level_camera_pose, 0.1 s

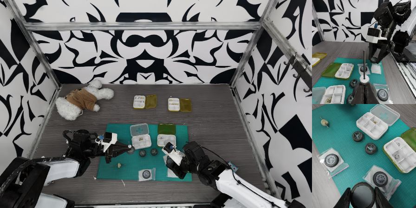R 79 804 305, -56 73 39, 57 1 82, 34. L -106 725 335, 99 8 9, 9 -1 -100, 1. Camera 892, 1 79 62, 100 -2 0
R520701326444573539557501582034 L474681334599508509509499400001

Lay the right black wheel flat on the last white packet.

R526711322443572540557500582028 L474681334599508509509499400000
